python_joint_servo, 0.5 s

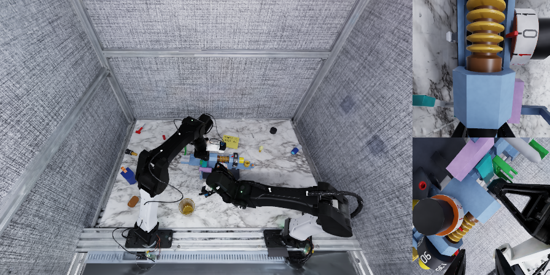R joints 68 87 55 -12 51 -92, 262 -7 183, 90 12 -42, 24 67 70, 30. L joints -31 117 109 -74 13 61, 341 56 145, 0 -25 -97, -100 5 -2, 30. Camera -132 55 878, 63 0 -78, 0 -100 0
right.servo_j([1.180, 1.517, 0.960, -0.206, 0.886, -1.614])
right.gripper.move(0.030)
left.servo_j([-0.537, 2.051, 1.905, -1.299, 0.220, 1.064])
left.gripper.move(0.030)

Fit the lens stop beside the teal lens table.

left.servo_j([-0.548, 2.065, 1.917, -1.295, 0.228, 1.069])
left.gripper.move(0.015)
